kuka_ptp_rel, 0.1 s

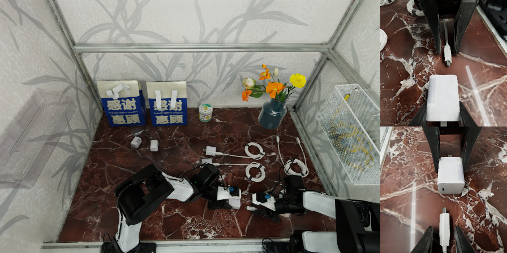R joints -5 77 17 -26 -52 -85, 158 -184 13, 10 78 -62, 99 -14 -1, 28. L joints -51 109 48 14 36 32, 181 -84 21, -12 -79 -60, -99 15 1, 35. Camera -111 84 875, 63 -1 -77, 0 -100 1

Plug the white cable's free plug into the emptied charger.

R: PTP_REL {A1 0.00, A2 0.00, A3 -0.05, A4 -0.04, A5 -0.08, A6 -0.03}
R: GRIP(0.0)
L: GRIP(0.0)
